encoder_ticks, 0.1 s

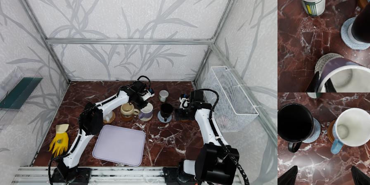R joints -10 76 59 -50 -7 -16, 299 -338 153, 40 6 -92, 13 -99 0, 93. L joints -41 140 125 -46 10 16, 423 -111 89, 24 -46 -86, -87 -50 3, 12. Camera -124 -62 877, 64 0 -77, 0 -100 0
1938,2911,2721,1474,1970,1861,93,1581,3638,3474,1530,2165,2225,12

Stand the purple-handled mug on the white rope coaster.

1938,2911,2721,1474,1970,1861,93,1580,3637,3444,1559,2150,2231,0
